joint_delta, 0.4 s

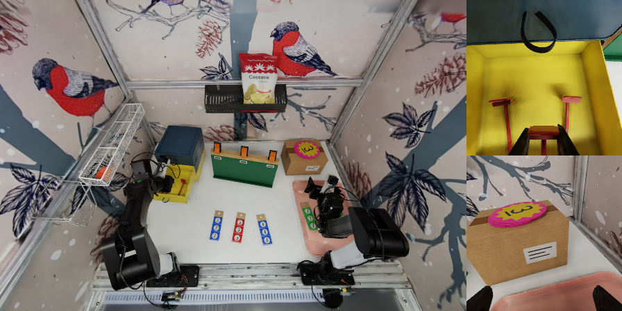R joints -4 89 11 70 8 6, 362 -353 127, 97 -20 -15, -22 -97 -9, 96. L joints 18 77 56 -32 22 22, 354 355 164, 63 -17 -76, -21 -98 4, 24. Camera -116 61 899, 64 0 -77, -1 -100 -1

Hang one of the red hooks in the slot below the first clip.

L368449645054347522489
